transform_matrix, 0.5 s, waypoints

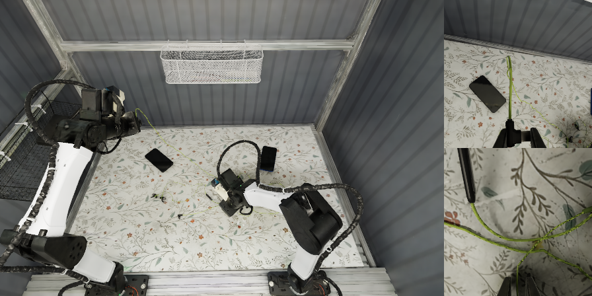R 278 -80 19, 24 22 -94, 69 -73 1, 13. L 415 226 369, 76 -16 -63, 3 -96 28, 19. Camera -121 -57 882, 64 0 -77, -2 -100 -1
right matrix: 0.684 0.688 0.241 0.278 0.652 -0.725 0.222 -0.080 0.328 0.005 -0.945 0.019; gripper: 0.013
left matrix: 0.645 0.032 0.764 0.415 0.232 -0.960 -0.155 0.226 0.728 0.277 -0.627 0.369; gripper: 0.019

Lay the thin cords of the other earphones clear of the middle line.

right matrix: 0.679 0.696 0.233 0.278 0.659 -0.718 0.223 -0.079 0.323 0.002 -0.946 0.016; gripper: 0.000
left matrix: 0.643 0.032 0.765 0.415 0.232 -0.960 -0.155 0.226 0.730 0.277 -0.625 0.369; gripper: 0.016
